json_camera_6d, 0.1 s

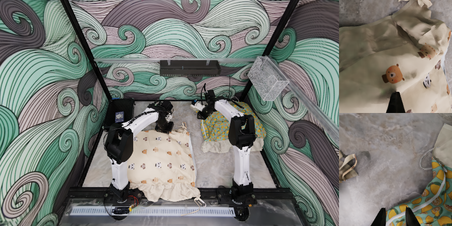R 218 25 1011, -29 38 88, 64 -60 48, 27. L -10 124 883, 26 58 77, 93 7 -37, 0. Camera 866, -1 -66 -75
{"right": {"position": [0.218, 0.025, 1.011], "rotation": [-0.712, -0.699, 0.067, 0.639, -0.605, 0.476], "gripper": 0.027}, "left": {"position": [-0.010, 0.124, 0.883], "rotation": [0.268, -0.814, 0.516, 0.928, 0.073, -0.366], "gripper": 0.000}}

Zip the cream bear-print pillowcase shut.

{"right": {"position": [0.223, 0.006, 1.022], "rotation": [-0.694, -0.716, 0.072, 0.669, -0.605, 0.431], "gripper": 0.018}, "left": {"position": [0.006, 0.101, 0.900], "rotation": [0.326, -0.873, 0.362, 0.873, 0.132, -0.469], "gripper": 0.000}}
